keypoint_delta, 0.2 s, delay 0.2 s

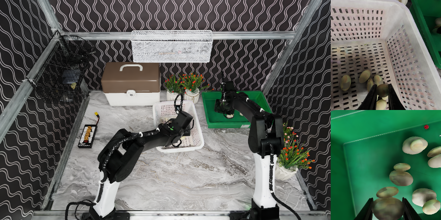R 314 829 676, 4 89 46, 98 6 -20, 42. L 86 805 548, 26 68 69, 96 -23 -13, 18. Camera 884, 0 78 63, 100 0 0

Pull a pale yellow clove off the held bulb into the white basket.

R499525504510503494496500499 L498505499490505499502501497
